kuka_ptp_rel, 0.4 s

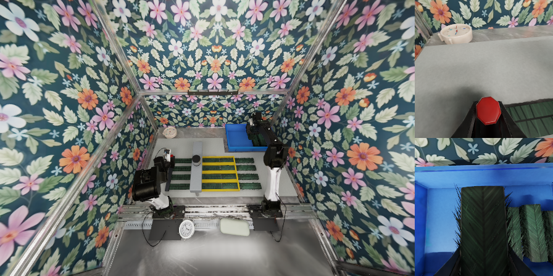R joints 0 131 124 -50 1 2, 574 -308 133, 52 -3 -86, -3 -100 1, 39. L joints 15 90 19 45 21 9, 367 342 63, 89 -13 -45, -14 -99 0, 25. Camera -119 63 898, 63 0 -77, -1 -100 0

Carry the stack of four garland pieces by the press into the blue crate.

R: PTP_REL {A1 -0.38, A2 0.70, A3 -10.56, A4 11.06, A5 -0.07, A6 -0.26}
R: GRIP(24.0)
L: GRIP(11.6)
